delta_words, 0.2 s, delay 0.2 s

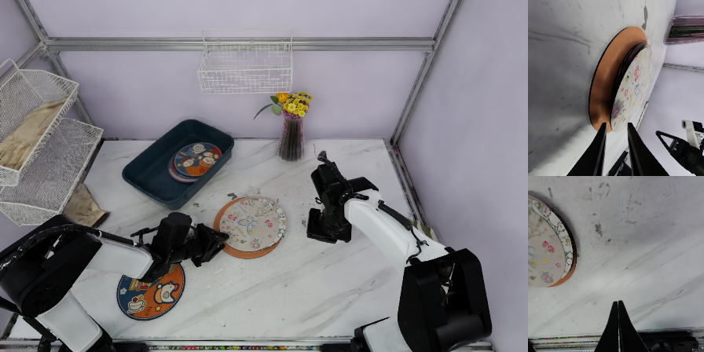R 147 711 392, -6 99 16, 98 9 -18, 0. L -121 785 422, 65 58 48, 44 -81 39, 25. Camera 824, 0 76 64, 100 0 0

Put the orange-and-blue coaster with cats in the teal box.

L left 24 up 8 near 12 ccw 2 tipleft 2 open 1
